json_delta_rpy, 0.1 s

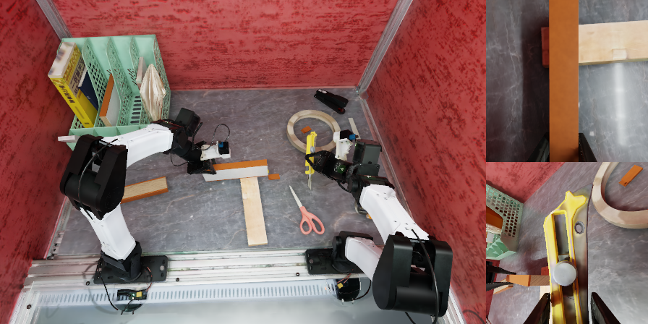R 285 -249 137, 68 51 -53, 2 -74 -68, 34. L 302 72 74, -1 -53 -85, -100 0 1, 22. Camera -164 -1 848, 53 -3 -85, -4 -100 1

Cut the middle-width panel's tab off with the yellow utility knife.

{"right": {"position": {"x": -9.9, "y": -7.7, "z": -2.7}, "rotation": {"roll": -3.7, "pitch": 1.6, "yaw": -0.3}, "grip": 0.00}, "left": {"grip": 0.00}}
